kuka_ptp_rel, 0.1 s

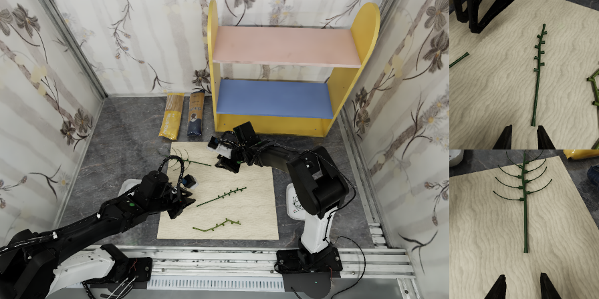R joints 26 106 63 -10 -31 -36, 355 -29 65, 21 69 -70, 95 -30 -1, 30. L joints -38 67 26 -4 17 16, 209 75 78, 34 -65 -68, -89 -45 -1, 24. Camera -123 -50 894, 54 0 -84, -4 -100 -3

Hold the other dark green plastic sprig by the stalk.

R: PTP_REL {A1 0.63, A2 1.46, A3 1.00, A4 1.16, A5 -0.22, A6 0.59}
R: GRIP(33.7)
L: PTP_REL {A1 1.29, A2 -3.10, A3 2.60, A4 -7.08, A5 -3.93, A6 -4.39}
L: GRIP(24.5)
